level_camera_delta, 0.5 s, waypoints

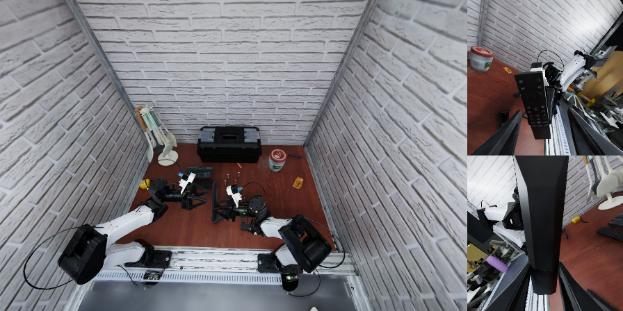R -80 731 299, -100 -3 10, 6 60 80, 40. L -127 671 322, 100 0 -4, -3 -51 -86, 69. Camera 932, 0 77 64, 100 1 0

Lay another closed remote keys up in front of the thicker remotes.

R498471508512503508490 L500500500500500500501
